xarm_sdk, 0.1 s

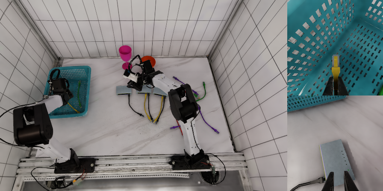R 454 26 78, 15 76 -64, 98 -21 -3, 15. L 397 441 52, 47 46 -76, 65 -76 -5, 6. Camera -81 -39 915, 48 -2 -88, -3 -100 1
right.set_servo_cartesian([454.1, 25.6, 78.3, -177.7, -50.3, 76.1])
right.set_gripper_position(132)
left.set_servo_cartesian([397.4, 440.9, 52.2, -176.0, -40.6, 38.2])
left.set_gripper_position(51)

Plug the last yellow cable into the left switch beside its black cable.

right.set_servo_cartesian([454.1, 25.6, 78.3, -177.7, -50.3, 76.2])
right.set_gripper_position(141)
left.set_servo_cartesian([395.4, 440.8, 139.3, -176.1, -40.8, 38.4])
left.set_gripper_position(0)
